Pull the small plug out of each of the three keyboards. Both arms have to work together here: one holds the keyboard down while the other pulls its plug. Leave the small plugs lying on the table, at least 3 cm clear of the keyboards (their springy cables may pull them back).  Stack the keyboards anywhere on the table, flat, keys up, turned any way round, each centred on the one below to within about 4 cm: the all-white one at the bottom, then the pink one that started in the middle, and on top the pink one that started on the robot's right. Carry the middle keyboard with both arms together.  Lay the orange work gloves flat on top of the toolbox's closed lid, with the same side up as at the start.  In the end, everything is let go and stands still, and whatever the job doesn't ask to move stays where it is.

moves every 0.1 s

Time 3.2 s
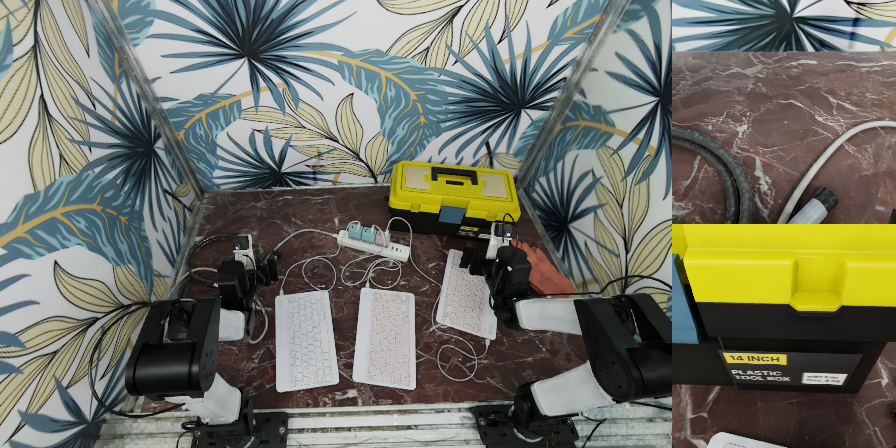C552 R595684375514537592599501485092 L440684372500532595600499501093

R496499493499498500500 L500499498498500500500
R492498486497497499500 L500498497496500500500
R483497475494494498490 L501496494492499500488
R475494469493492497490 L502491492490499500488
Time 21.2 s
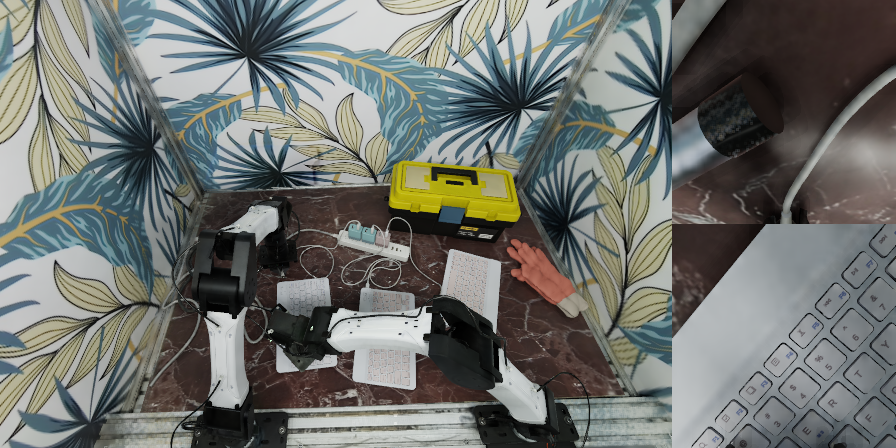C552 R473708316477595522569500572040 L454709371498600494599503515020

R512488497499502498500 L500492516505501497517
R517486495499504498500 L502488511504502497500
R527483492497510497500 L505481507505503497500
R536479489496515497500 L508475503506504497500
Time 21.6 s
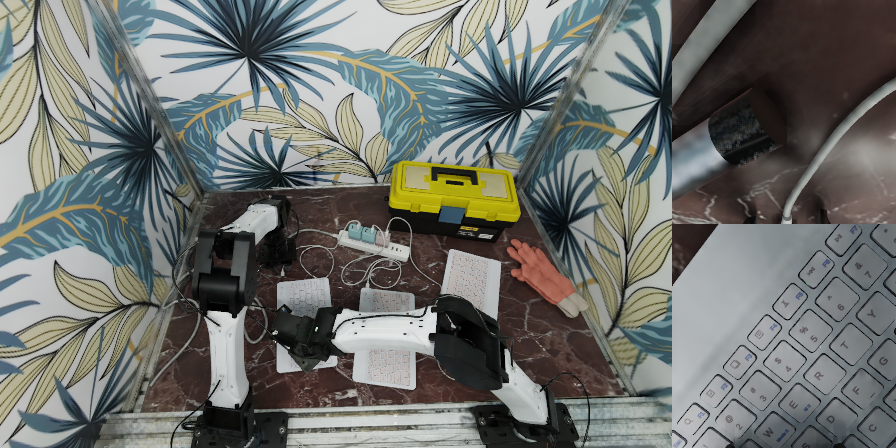C552 R478708314480596521572500570040 L453708372498600494599503515029

R537477489496517497500 L519470496507506497500
R533474491497517499500 L529464491509507497500
R526473493498516501500 L536461488510508497500
R522472494499516503500 L542464489511508496500
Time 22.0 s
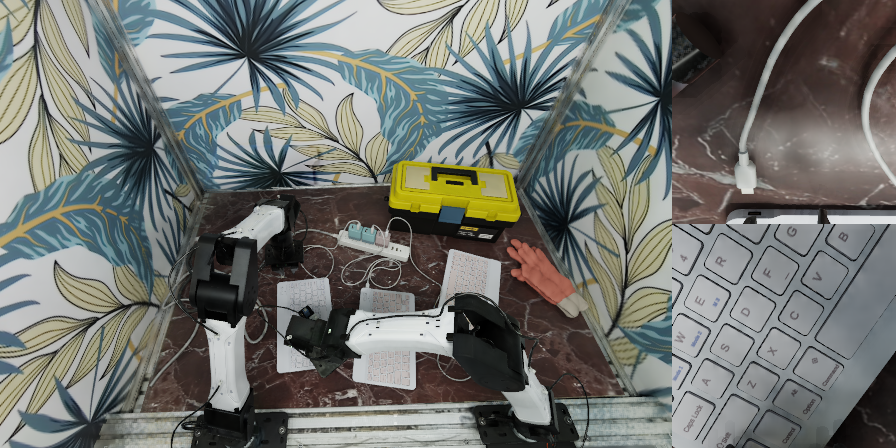C552 R491707310490598518581497559040 L461702367498600497600503508029

R519470494500516504500 L541470490510507496500
R518470495500515504500 L539475490509505497500
R519471495500515504500 L541478492510505497500
R520473494500515503500 L543479492511505496500
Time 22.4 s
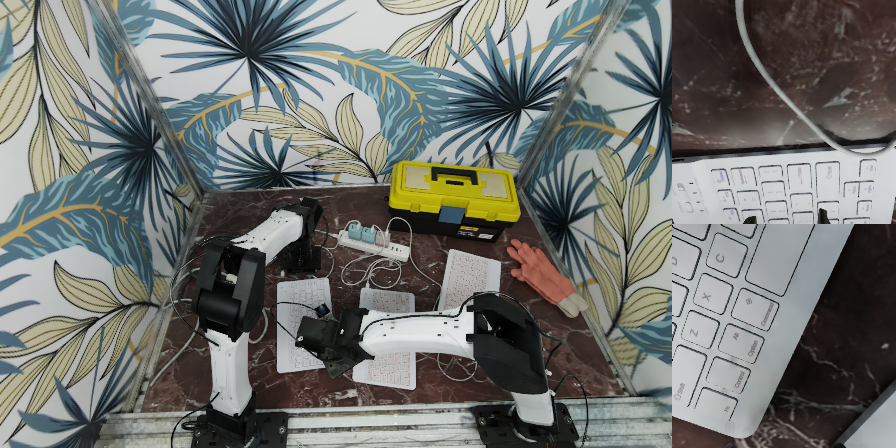C552 R497704309493598517587498549040 L471699361497600499600503501029

R520474494499515503500 L542479494511504496500
R521475494499515503500 L544479495512504495500
R521476493499516503500 L545479496512504495500
R522476494499516503500 L544480495511504495500
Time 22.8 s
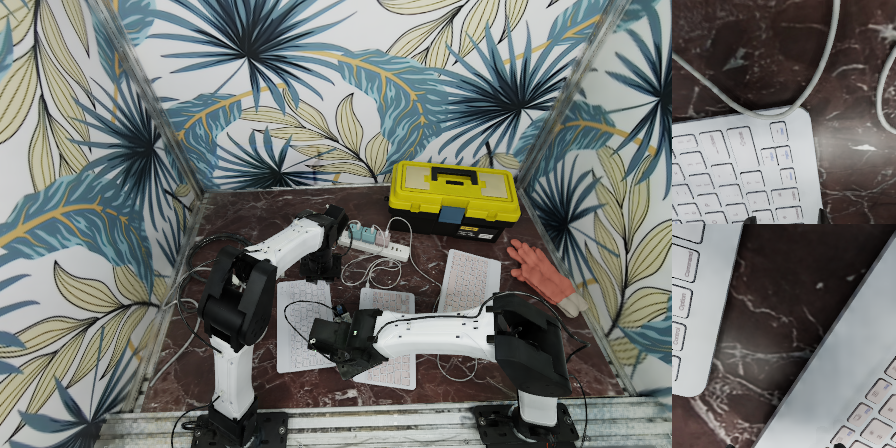C552 R506702306497599515593497536040 L486697355497600504600504493029

R521477494500515503500 L545481495511504495500
R523478494500514503500 L546482495511504494500
R522480494500513503500 L545482496511504494500
R520481495500510503500 L544483498510502494500
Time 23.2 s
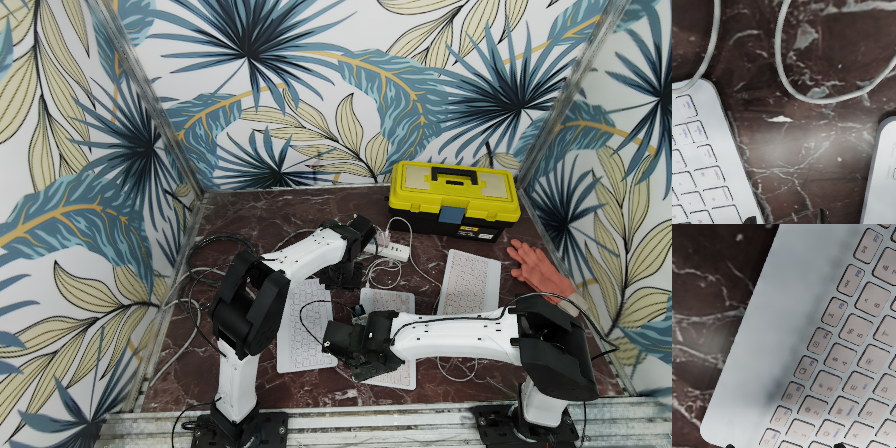C552 R514700303500599513597496525040 L498697349496600508599505486029

R516483496501507504500 L540484501509500494500
R513484497502504504500 L536485505508499494500
R510485498502503504500 L530489505506498494500
R505484500502502505500 L525494504504498495500
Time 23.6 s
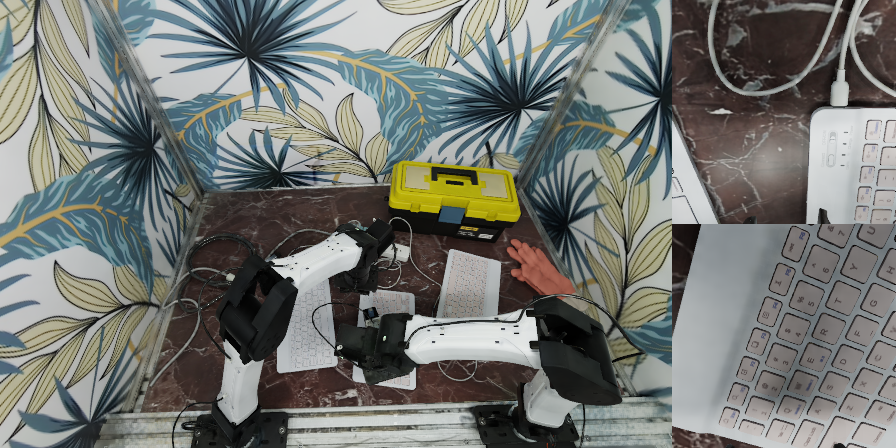C552 R520700301502599512597495522040 L506694348498599513599503486029

R502485501502502505500 L522495504503499496500
R499485502503502505500 L519493505503499496500
R498486502503502506500 L518493505504500496500
R497487503503502506500 L516495504503500496500
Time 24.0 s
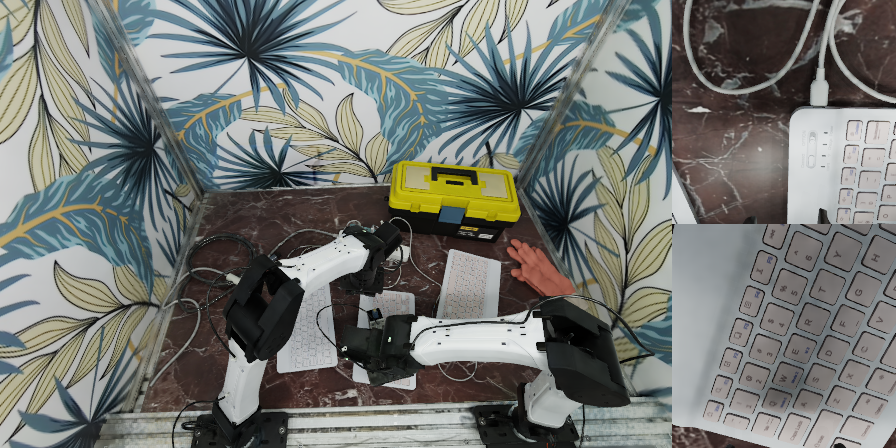C552 R523701300502599512597495522040 L510695347498599513599504487029

R497488503503502506500 L517496504503500496500
R496488503503502506500 L518497504503500496500
R496488503503502506500 L517496505503501495500
R495486504503502506500 L515494506504501495500
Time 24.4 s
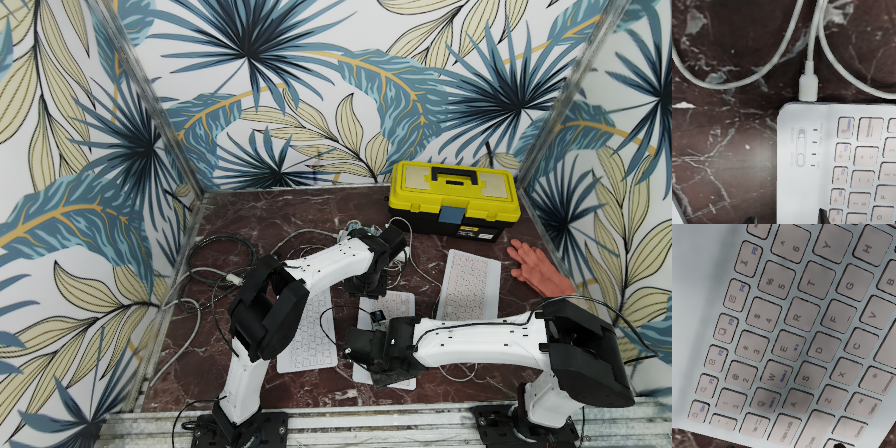C552 R524702300503599512597495522040 L511697346497599512599504488029

R493485504503502506500 L514493508504501495500
R492484504503502506500 L513493508504500495500
R492485504503502506500 L513492508504501495500
R492485504503502506500 L513492508504501495500
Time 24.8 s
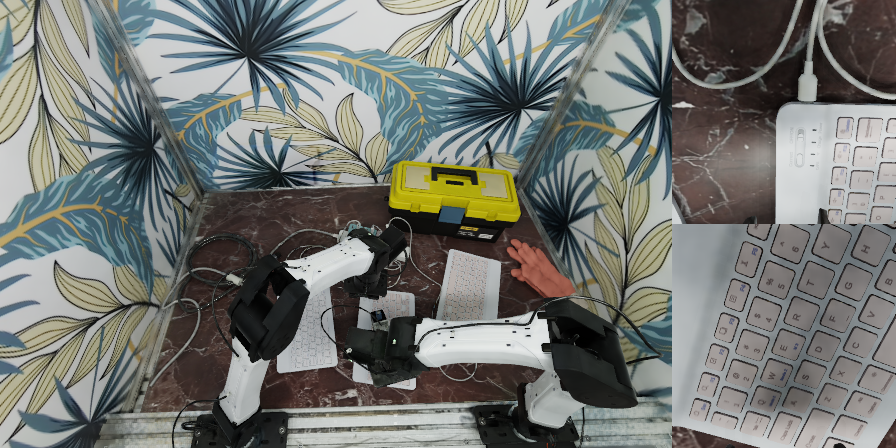C552 R524701300501599512598496522040 L512697346497599513599504488029

R493486504503501505500 L513492508504501495500
R494490504502501503500 L511493507503501495500
R495494503 L508495505502501497500
R497497503 L504498502
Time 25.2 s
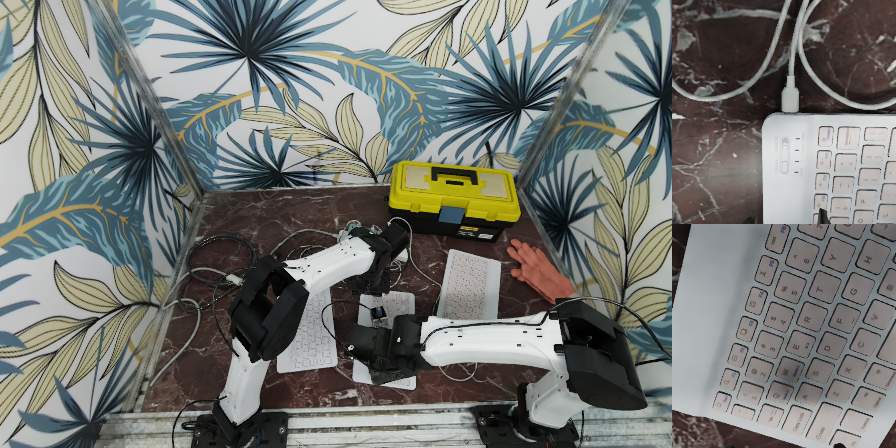C552 R522698301497599513598500520040 L514695348500599516599502488029

R500499502 L503499500
L501500499
hold
hold
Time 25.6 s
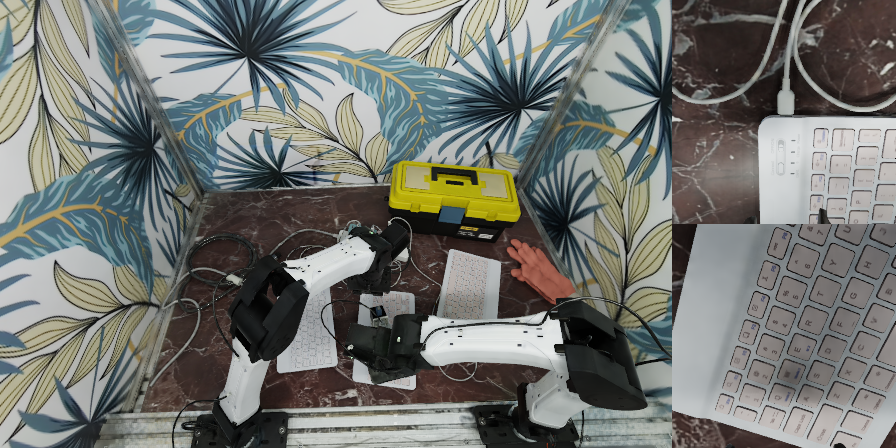C552 R522698301497599514598500520040 L514695348501599516599501487029

hold
hold
R499504501 L502506512506500499500
R496507503 L504510526513500498500
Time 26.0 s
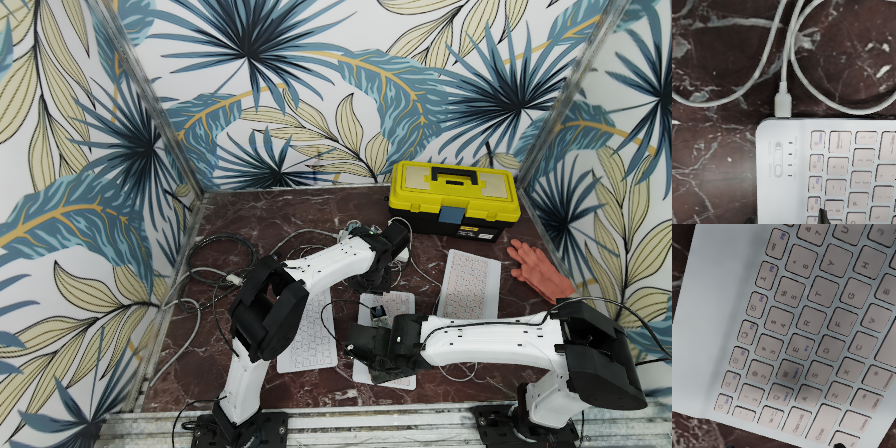C552 R522697301497599514598500520040 L515695349502598518599500487029

R492512506 L505516536518501498500
R490516508501500500500 L503520537519501499500
R491517508 L502518533517500499500
R490516508 L500518524512500500500
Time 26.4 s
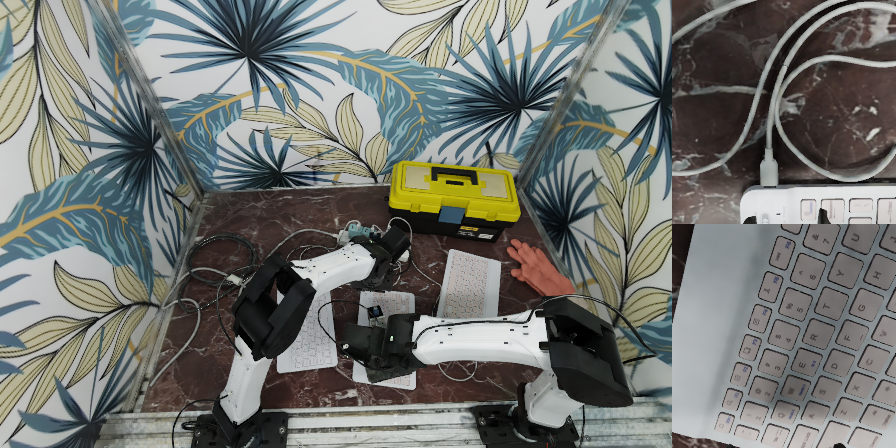C552 R521700302499599514598498520040 L518700356505595530599500485029

R491516508 L498516517509499500500
R492516508 L495516511506499501500
R493515506 L493516507504499501500
R494514505501499500500 L492515505503499501500
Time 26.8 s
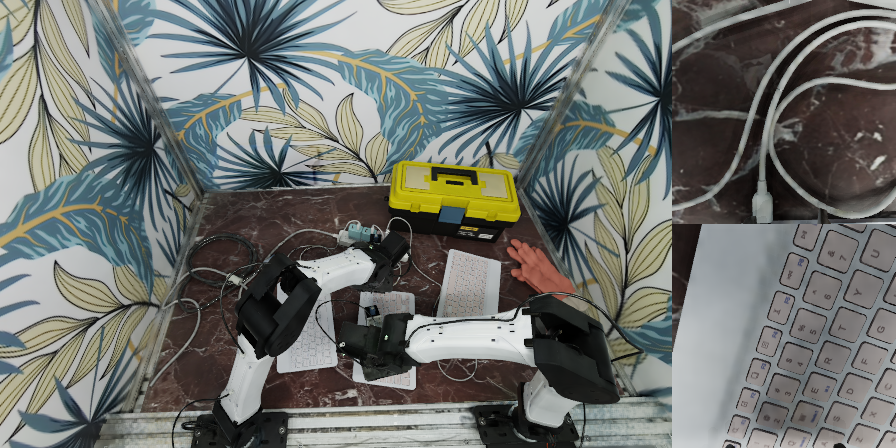C552 R519703304498599515598499519040 L519704358506593536599499485029

R494513504 L493514504
R496512503 L492511504
R498512501 L492510504
R500513500500499499500 L492510503
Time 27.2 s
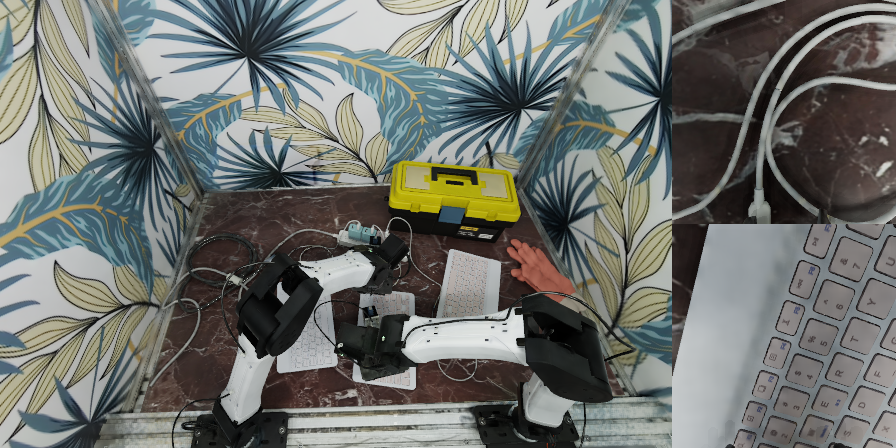C552 R518705305498599516598499519040 L519706358507593536599499485029

R502513500 L492509502501498502500
R503513499 L491508502501498502500
R504512499499499497500 L491507502501498503500
R505512498499499497500 L491507502501498502500
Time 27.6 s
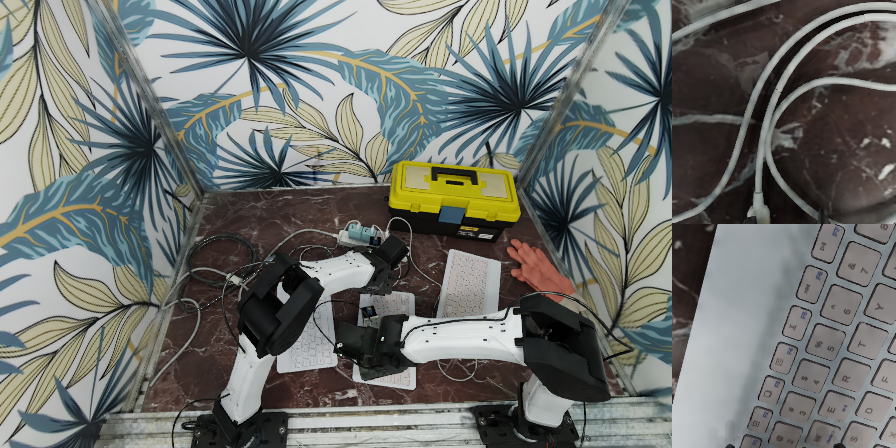C552 R518706305498599516598499519040 L519707358507593537599499485029

R505511499499499497500 L491507502501498502500
R504510499 L491507502
R504509499 L492506501
R503507499 L492506500
